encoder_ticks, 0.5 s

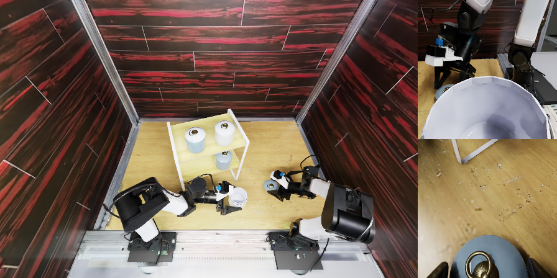R joints -21 82 27 -23 -49 -77, 242 -261 41, 39 65 -65, 87 -50 2, 72. L joints -55 93 22 66 39 5, 134 -61 157, -6 -100 -8, -100 6 -1, 74. Camera -114 59 876, 62 0 -78, 0 -100 0
1804,2980,2355,1782,1495,1167,72,1428,3107,2296,2803,2492,2104,74

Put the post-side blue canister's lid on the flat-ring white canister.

1963,2753,2596,1240,1557,1085,58,1438,3105,2290,2779,2510,2103,58
